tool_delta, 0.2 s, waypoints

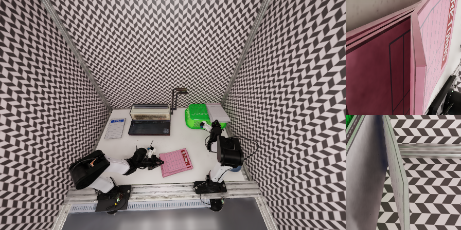R 339 725 558, 35 6 94, 0 -100 6, 2. L -79 835 277, 87 47 13, 45 -88 14, 2. Camera 883, 0 76 65, 100 0 0

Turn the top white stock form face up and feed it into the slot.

R500500500500500500498 L489493499502495499498
